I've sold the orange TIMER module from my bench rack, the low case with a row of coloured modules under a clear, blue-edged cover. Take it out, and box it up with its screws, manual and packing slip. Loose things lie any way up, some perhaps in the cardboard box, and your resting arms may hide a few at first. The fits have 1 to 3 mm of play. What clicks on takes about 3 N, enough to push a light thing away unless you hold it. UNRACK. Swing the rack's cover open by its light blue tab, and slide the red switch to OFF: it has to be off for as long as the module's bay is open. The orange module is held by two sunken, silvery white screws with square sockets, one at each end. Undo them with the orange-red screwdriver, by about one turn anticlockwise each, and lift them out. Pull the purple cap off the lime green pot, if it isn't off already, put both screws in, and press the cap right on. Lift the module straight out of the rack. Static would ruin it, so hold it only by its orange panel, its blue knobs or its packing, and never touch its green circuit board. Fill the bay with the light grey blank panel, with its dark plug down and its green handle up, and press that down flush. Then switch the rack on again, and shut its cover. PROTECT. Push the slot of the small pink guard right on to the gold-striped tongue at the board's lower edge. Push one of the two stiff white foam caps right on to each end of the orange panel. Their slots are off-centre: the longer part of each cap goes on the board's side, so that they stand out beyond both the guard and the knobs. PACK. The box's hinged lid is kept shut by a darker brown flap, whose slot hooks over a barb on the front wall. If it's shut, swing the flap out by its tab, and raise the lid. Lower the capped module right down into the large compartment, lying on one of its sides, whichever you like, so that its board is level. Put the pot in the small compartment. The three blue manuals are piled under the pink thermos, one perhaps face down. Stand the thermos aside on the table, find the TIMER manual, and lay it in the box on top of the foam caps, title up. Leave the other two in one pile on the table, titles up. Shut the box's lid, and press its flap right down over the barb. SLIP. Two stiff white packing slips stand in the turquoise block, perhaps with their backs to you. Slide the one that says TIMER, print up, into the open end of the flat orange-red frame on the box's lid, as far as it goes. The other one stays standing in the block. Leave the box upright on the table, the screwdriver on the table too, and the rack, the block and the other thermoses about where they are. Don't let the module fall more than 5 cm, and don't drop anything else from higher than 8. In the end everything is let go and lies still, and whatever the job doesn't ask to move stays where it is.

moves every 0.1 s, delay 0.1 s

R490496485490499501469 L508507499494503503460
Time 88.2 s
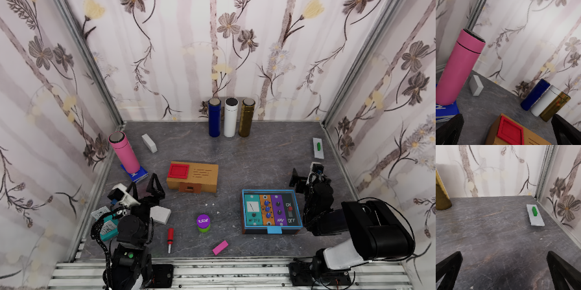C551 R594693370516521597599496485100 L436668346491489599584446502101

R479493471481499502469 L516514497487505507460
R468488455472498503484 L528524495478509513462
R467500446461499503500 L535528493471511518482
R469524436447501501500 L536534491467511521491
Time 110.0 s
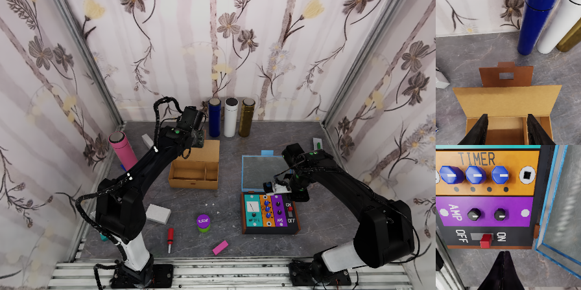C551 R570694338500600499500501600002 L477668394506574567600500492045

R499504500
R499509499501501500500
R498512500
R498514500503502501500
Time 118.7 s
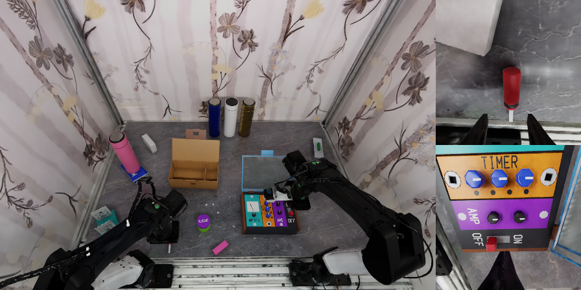C551 R570695331499600501503500600002 L456713306500600498600500505045

L504511506
L503511505
L503511504
L503509504
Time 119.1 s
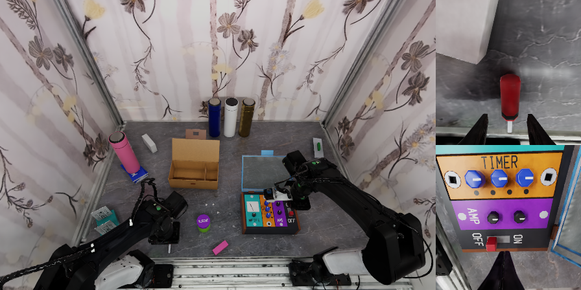C551 R570695331499600501503500600002 L456716307501600499600499505045

L502509504
L502509504
L502508503
L502505503
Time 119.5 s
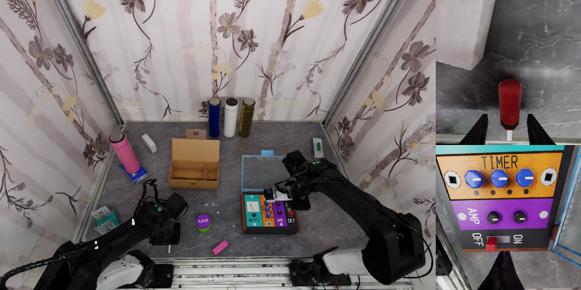C551 R570695331499600501503500600002 L456718307501600499600499505045

L502503503
L501502502
L501502502
L500502501
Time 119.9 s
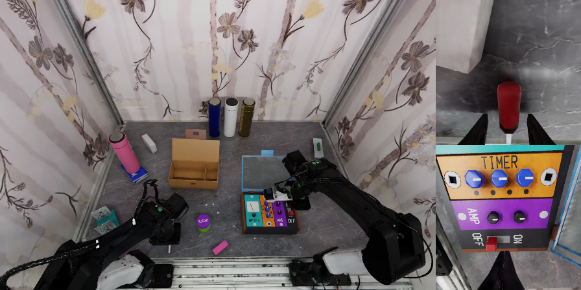C551 R570695331499600501503500600002 L456718307501600499600499505045

L500502501
hold
hold
hold
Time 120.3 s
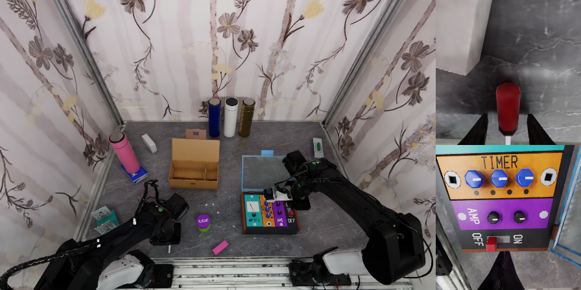C551 R570695331499600501503500600002 L457719307501600499600499506045

hold
hold
R506492501498508503535 L499500500500499501467
R512484502496517505535 L499500500500499501467
